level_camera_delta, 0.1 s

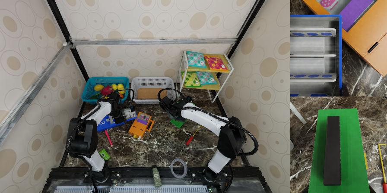R 241 711 453, 48 72 51, 72 1 -69, 58. L -138 788 441, 34 93 11, 33 -1 -94, 3. Camera 875, 0 77 64, 100 0 0

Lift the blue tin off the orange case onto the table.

R501511512506500492459 L500500500500500500497
